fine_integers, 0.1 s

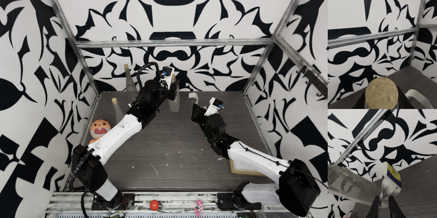R 375 -104 285, 97 25 -6, 15 -76 -63, 13. L 427 9 407, 85 -52 -4, -53 -85 -2, 31. Camera -129 54 887, 63 0 -78, 0 -100 -1
37537,-10375,28526,-18810,4219,-16125,1281,42745,932,40677,19549,-5745,18833,3101

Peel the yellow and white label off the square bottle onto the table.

37237,-10853,28510,-18864,4229,-16325,0,42544,813,41162,19389,-5619,18849,0
